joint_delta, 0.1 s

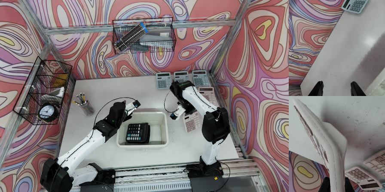R joints 18 108 92 -85 22 -96, 314 -264 140, -5 -41 -91, 89 40 -23, 13. L joints -38 70 51 -12 -19 40, 336 116 233, 84 -24 -48, -53 -52 -67, 35. Camera -128 24 997, 56 -2 -83, -6 -100 -2

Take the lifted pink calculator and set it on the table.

R518530461493562397487 L500500500500500500501
